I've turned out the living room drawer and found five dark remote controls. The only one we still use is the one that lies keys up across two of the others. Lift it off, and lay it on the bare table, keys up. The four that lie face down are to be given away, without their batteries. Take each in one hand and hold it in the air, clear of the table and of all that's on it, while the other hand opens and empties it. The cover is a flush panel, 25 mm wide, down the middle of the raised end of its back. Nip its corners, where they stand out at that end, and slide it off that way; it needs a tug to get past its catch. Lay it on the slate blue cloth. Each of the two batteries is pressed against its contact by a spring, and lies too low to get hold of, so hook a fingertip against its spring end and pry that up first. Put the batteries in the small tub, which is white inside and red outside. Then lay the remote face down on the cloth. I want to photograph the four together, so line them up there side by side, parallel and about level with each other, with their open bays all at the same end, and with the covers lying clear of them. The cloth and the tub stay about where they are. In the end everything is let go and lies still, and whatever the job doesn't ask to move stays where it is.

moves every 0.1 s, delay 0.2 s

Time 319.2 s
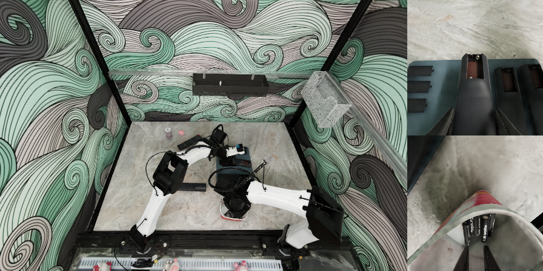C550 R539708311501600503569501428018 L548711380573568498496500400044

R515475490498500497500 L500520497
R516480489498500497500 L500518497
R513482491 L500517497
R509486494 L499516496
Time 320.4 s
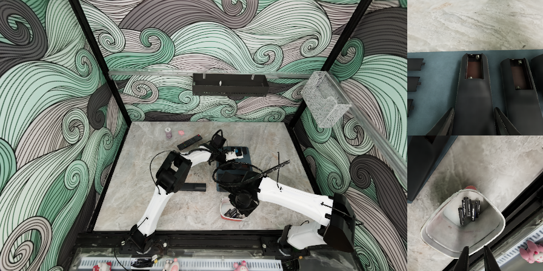C550 R543696308503600501569499428018 L548719380575567498496502400044

L496517493497500504500
L495516493497500504500
L495516493497499504500
L495516493497499504500
L495516494496499504500
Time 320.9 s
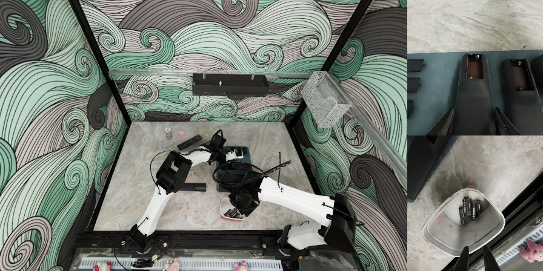C550 R543696308503600502569499428018 L548719380575566498496502400044

L494513495496499504500
L495509497497499503500
L496504497498499503500
L498500499
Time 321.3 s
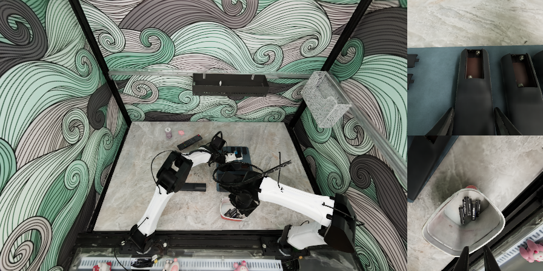C550 R543696308503600502569499428018 L548723379574568497496500400045

hold
L500498501
L501497501
L501496502
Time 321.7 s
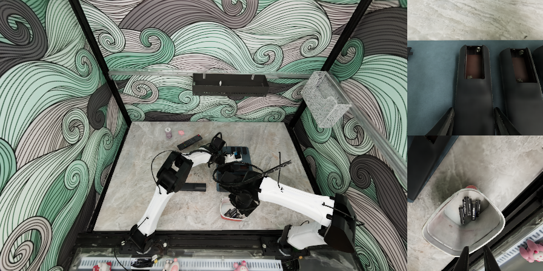C550 R543696308503600502569499428018 L547724378572569496497498400045

L501496502
L501496502
L501496502
L501496502
L501496502
L501496502501500499514
L501496501501500499508
L502496501
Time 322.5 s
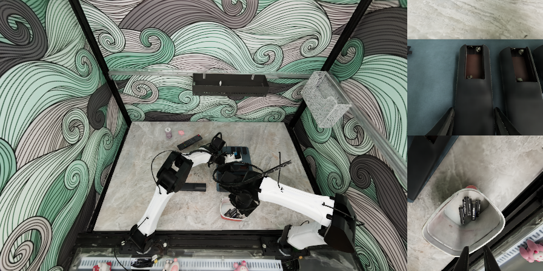C550 R543696308503600502569499428018 L546725378572570496497498400049

L503495501
L503495501
L502495501
L502495501
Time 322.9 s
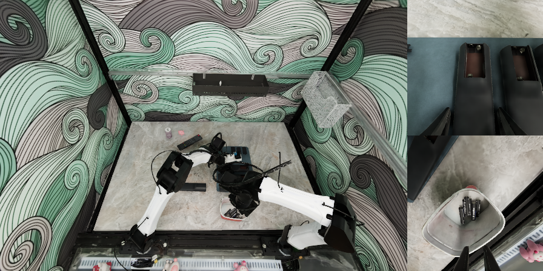C550 R544696308503600502569499428018 L546725378571570497497498400053

L503493503
L504490504
L505487504
L506484504
L504482503
L503481502
L502477501
L502473500
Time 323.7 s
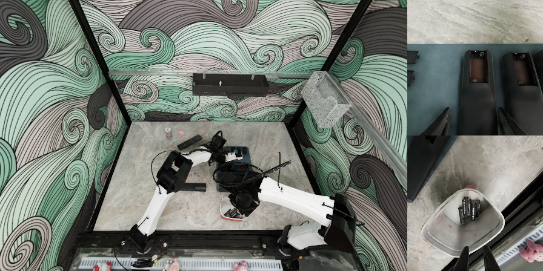C550 R544696308503600502569499428018 L547721380572569497497499400053

L501466500
L501458500
L497451498501501497500
L493446496502500496500
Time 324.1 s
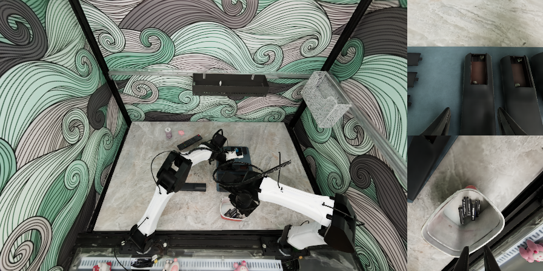C550 R544696308503600502569499428018 L547719380571571496497497400053

L480455489502501495500
L469468484501501494500
L463483482500501494500
L462490484501501493500
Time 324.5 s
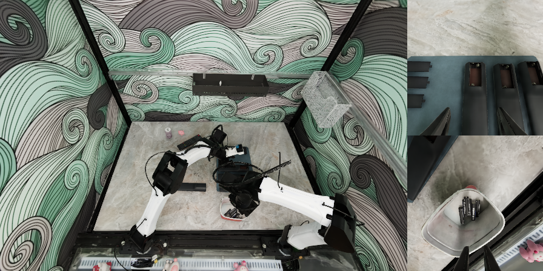C550 R543696308503600502569499428018 L543708376572569497498497400053

L465491484503502491500
L468487484504504490500
L469484485506504489500
L468484485506504488500
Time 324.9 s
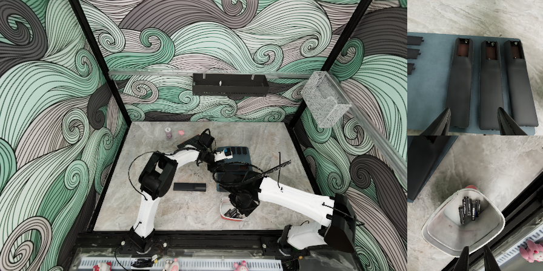C550 R543696308503600502569499428018 L528711370573569496500493400053

L468486483506504489500
L467488483505504489500
L467488482505505490500
L467490482505505490500
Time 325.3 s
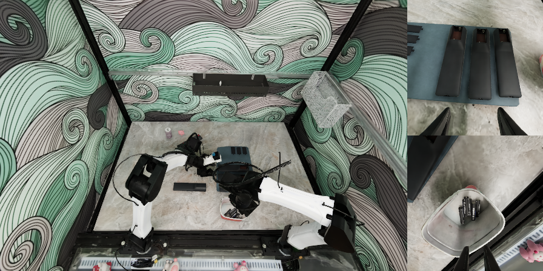C550 R543696308503600502569499428018 L516711366577564497501495400053

L466491480504505490500
L466492478504505490500
L466493478503505490500
L467493476503505491500
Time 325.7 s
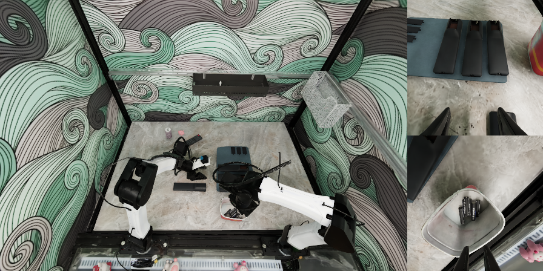C550 R543696308503600502569499428018 L503711361580560498501497400053

L469494475502505491500
L473495475501505492500
L478495477500505492500
L488495481500505493500
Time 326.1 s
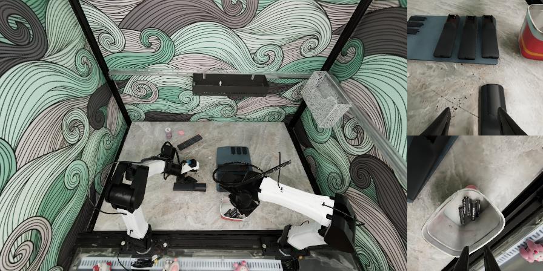C550 R543696308503600502569499428018 L492712357583556500501499400053

L492498482499504493500
L495500484499504493500
L494502485498503494500
L495502487498503494500
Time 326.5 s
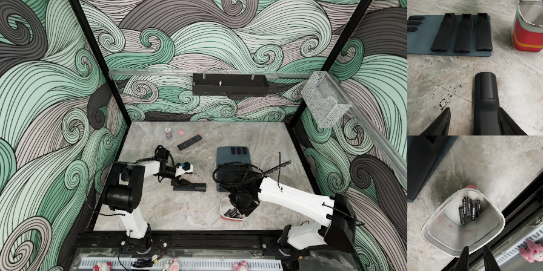C550 R543696308503600502569499428018 L487713355584554499498501400053

L496504486497502494500
L496506486496502494500
L496508486495502494500
L496507487495502494500
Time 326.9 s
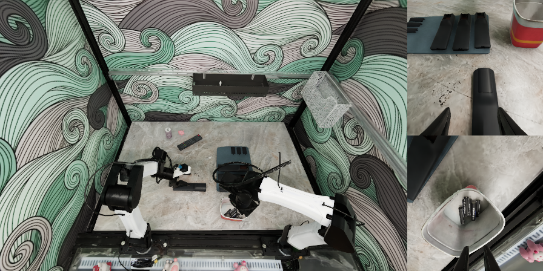C550 R543696308503600502569499428018 L485714354585553500498503400053

L498505487495502494500
L500502487495502495500
L502501488495501495500
L502501488494501495500
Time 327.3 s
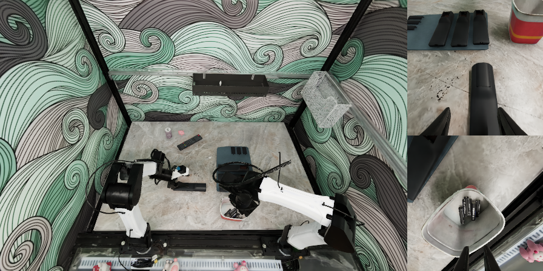C550 R543696308503600502569499428018 L484715353585553500497504400053

L502501489494501495500
L502499490495501495500
L502500491495501496500
L501500493496500497500
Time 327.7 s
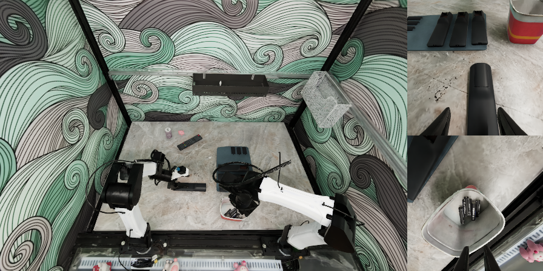C550 R543696308503600502569499428018 L484715352586551498497503400053

L501500496498500498500
hold
hold
hold
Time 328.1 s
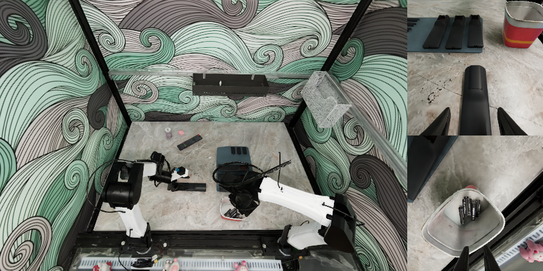C550 R543696308503600502569499428018 L485715350587548496496499400053

hold
L501509500500500501505
L502516499500500501505
L502519499
L502518500
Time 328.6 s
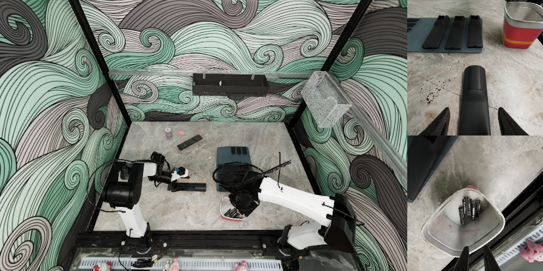C550 R543696308503600502569499428018 L485717350587548496496499400057

L502513503
L502511504
L501510504
L501510503
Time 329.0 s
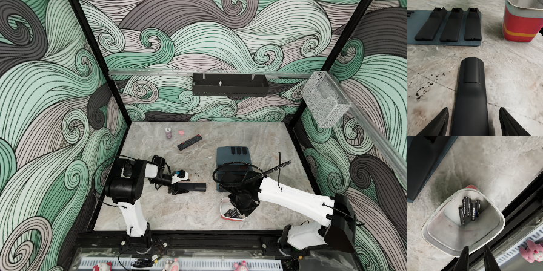C550 R543696308503600502569499428018 L485722349587548496496498400057

L501511503
L501510502
L501507502
L502504502
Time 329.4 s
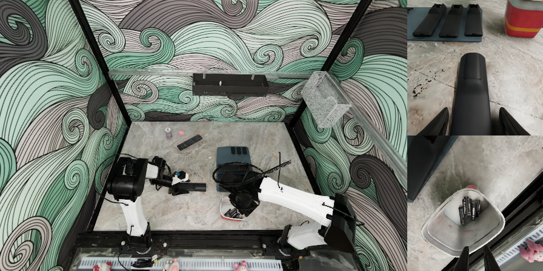C550 R543696308503600502569499428018 L485725349588548496497498400057

L502502502
L501502501
L501502501
L501502501
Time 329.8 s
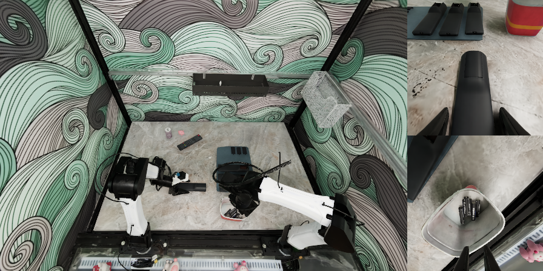C550 R543696308503600502569499428018 L485726350588548497497500400057

L501502501
L501502500
L500502500
L500502499
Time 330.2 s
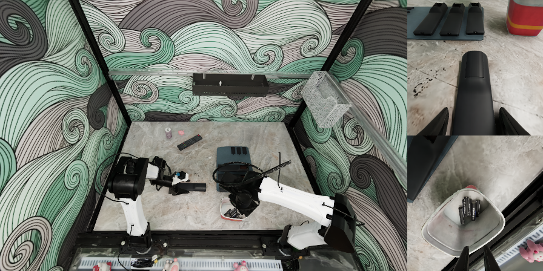C550 R543696308503600502569499428018 L485726350588548497497500400057

L500502500
L500502500
hold
L499502500
L499502500
L499502500500500501460
L499502500500500501460
L499502500500500501460
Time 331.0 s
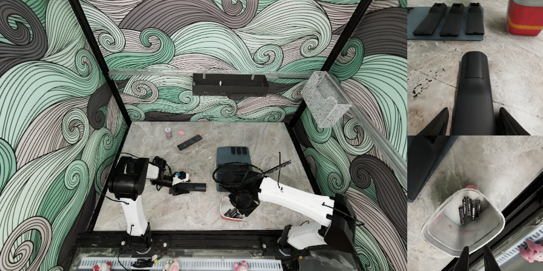C550 R543696308503600502569499428018 L485726350588548497497500400044

L499502499499500501460
L499502500500500501460
hold
hold
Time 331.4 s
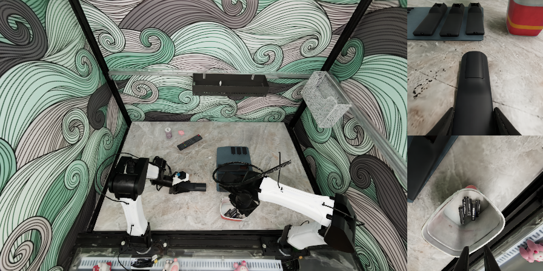C550 R543696308503600502569499428018 L485726350588548497497500400044

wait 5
R500500500500500500531 L499494500
R500500500500500500531 L499487500
R500500500500500500517 L499478500
L499468501
L500457502
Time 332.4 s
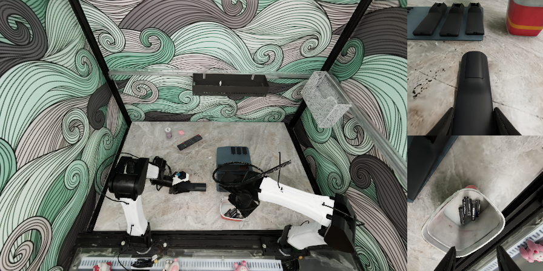C550 R543696308503600502569499428048 L485725350587549496497498400044

L502446504503500497490
R499493508 L504439505504501495490
R498487516502500499500 L505437504503501494490
R496486530503499497500 L510445500502495493490
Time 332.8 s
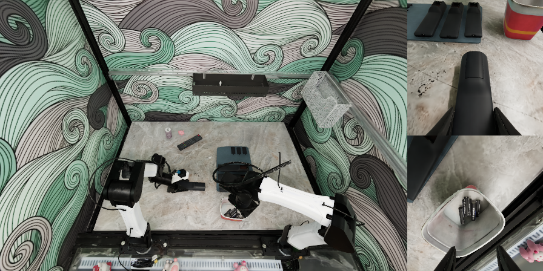C550 R543696308503600502569499428048 L483717350584554496497498400044

R496490540504497495500 L514453497502490493490
R499496541504496494500 L517461495502487493490
R501498543504495493500 L521469499503484492490
R501497544505495493500 L523475504504482492490
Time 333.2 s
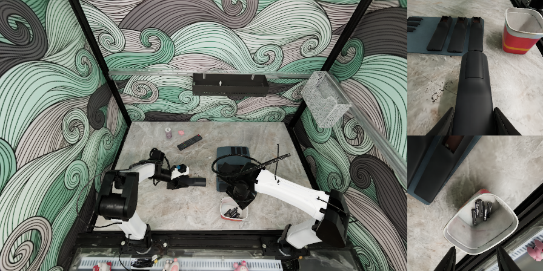C550 R541693318504600504568500427048 L485707347584554501504497400044

R499496546506495493500 L524477506505482492490
R500497547506495493500 L525476510507481492490
R500497547505495493500 L525474514509480491490
R501497547505495493500 L524474514510480491490
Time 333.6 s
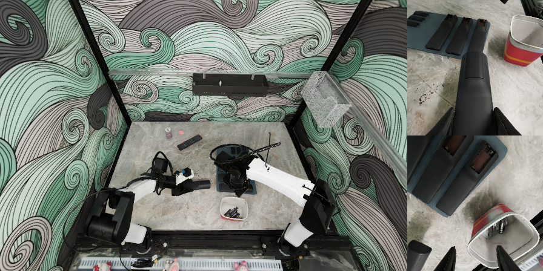C550 R540693331508599508570500429048 L491708343582556513520493402044

R501497547505495493500 L524472515511480491490
R501497547506495492500 L525470515512479490490
R501497545505496492500 L525469515513480490490
R502497546505496492500 L526468514513477489490
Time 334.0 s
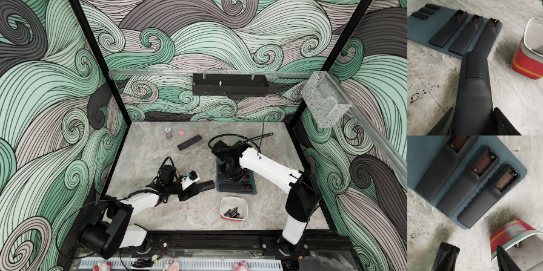C550 R538693346512599512572500431048 L497711341577558526536494407044

R503498545505496492500 L527467516513476489490
R505498536504496493500 L524464516513478488490
R500503516503497494500 L523464518513477487490
R496506500502498495500 L522467517512477487490
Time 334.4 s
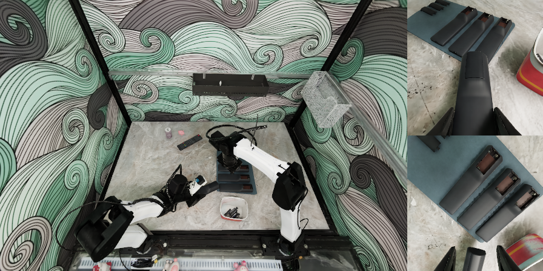C550 R537693360515597517574500432048 L503713338569560541552499414044

R493508493501498496500 L523471513510479487490
R493507493501499496500 L518468514510484486490
R493507495502500497500 L513463518510488485490
R494507497502501498500 L513459518510492484490
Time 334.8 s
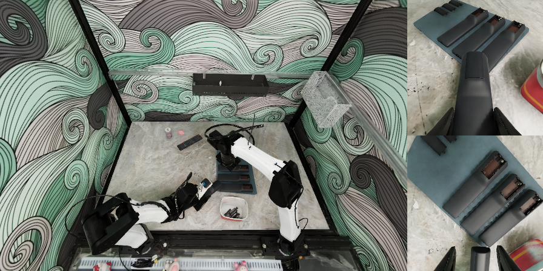C550 R536695358517597517575498434048 L507715337559560553565503424044

R495508497502501498500 L514459515509496484490
R494508497502501498500 L516461512509499484490
R494507498502501498500 L517461510508500485490
R493507498503501498500 L516463509508500486490
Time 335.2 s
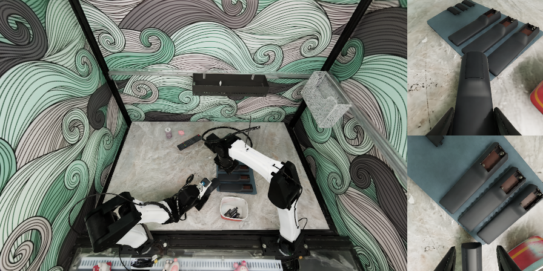C550 R534696356518597516575497434048 L506714339556558559570504429044

R494507498502501498500 L514467508507501488490
R496507500502501498500 L512474506506501490490
R498505502 L508484503504501494490
R500505503 L505493501502501497490
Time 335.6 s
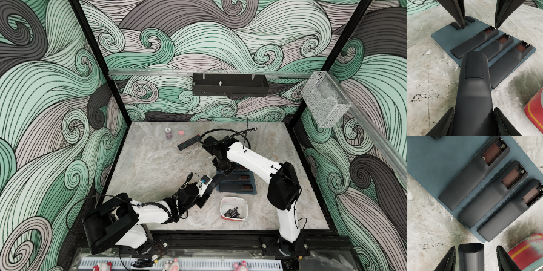C550 R532697355518597517575498434048 L509707341561549562571501429044

R500505503 L502498499
R500504503 L501500499
R500504503 L501501498
R500503502 L501502498
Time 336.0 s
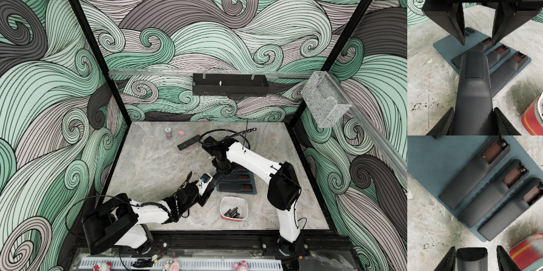C550 R532697355518597517575498434048 L510705342563546563571500429044

R500502502 L500502499
hold
hold
hold
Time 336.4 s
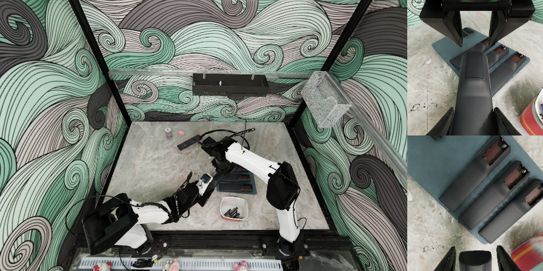C550 R532698355519596518575498434048 L510705341563546562570500429044

L499502500
hold
L499502500
R499504498500500500483 L499502500
R498506497500500500483
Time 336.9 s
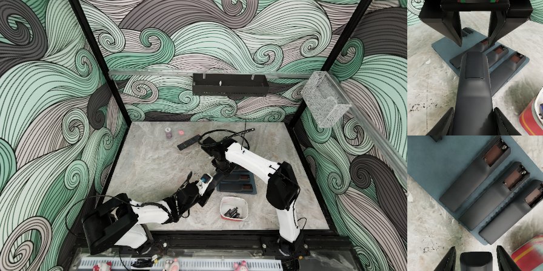C550 R532698355520596519575498434048 L510705341563546562570500429044

R498506497500500500490
R496505497
R495505497
R497504497
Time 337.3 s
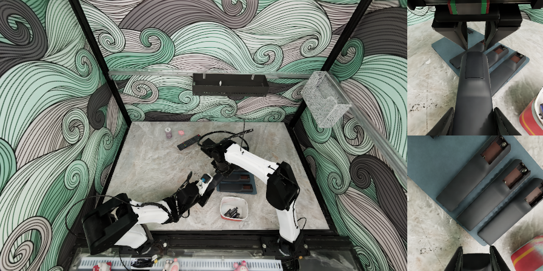C550 R532700354520596518575497434032 L510705341563546562570500429044

R496504497
R495504496
R496503496
R497503496
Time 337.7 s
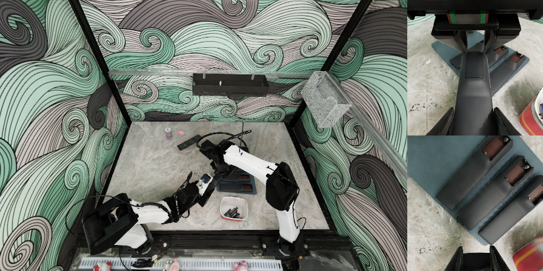C550 R531701354520596519575498433032 L510705341563546562570500429044

R497502496
R497502496
R497502496
R497502496
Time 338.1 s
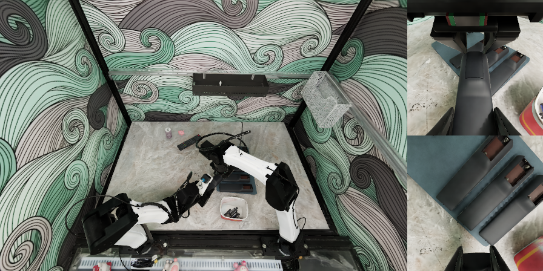C550 R530702354521596520574498433032 L510705341563547562570500429044

R497502496
R497502496
R497502497
R497501497
R498501497
R498500497
R498500497
R498500497
R498500497
R499500498
R499500498
R499500498
R499500498
R499500498
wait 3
R500500499499500500495
R500499499499500500495
R500499499499500500492 L500498501
R500499499500500500492 L501497501
